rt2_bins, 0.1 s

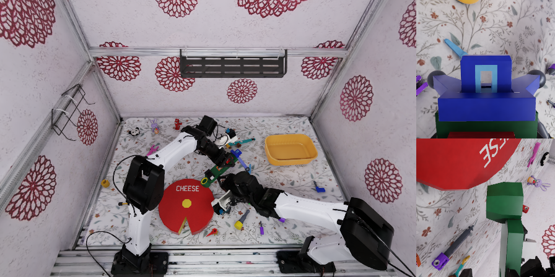R 270 -3 128, 64 54 -56, 21 58 79, 26. L 354 -31 151, -4 -71 -70, -82 -37 43, 60. Camera -129 61 885, 64 -1 -77, -1 -100 0

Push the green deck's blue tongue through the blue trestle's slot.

0 130 130 127 127 128 128 182 129 129 127 128 127 128 116
